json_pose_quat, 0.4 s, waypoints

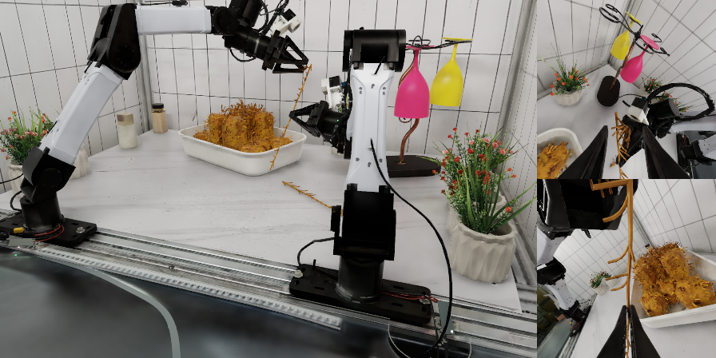R 425 -79 166, 23 97 7, 80 -15 -59, 3. L 480 -76 281, 23 -89 -39, -78 -41 47, 41. Camera -503 -342 385, 87 31 -37, 34 -94 -1
{"right": {"position": [0.425, -0.079, 0.166], "rotation": [0.607, -0.641, -0.236, -0.405], "gripper": 0.003}, "left": {"position": [0.480, -0.076, 0.281], "rotation": [0.442, 0.770, -0.316, 0.333], "gripper": 0.041}}

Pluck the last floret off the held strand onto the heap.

{"right": {"position": [0.427, -0.082, 0.166], "rotation": [0.606, -0.642, -0.233, -0.408], "gripper": 0.000}, "left": {"position": [0.486, -0.080, 0.280], "rotation": [0.439, 0.767, -0.320, 0.342], "gripper": 0.042}}
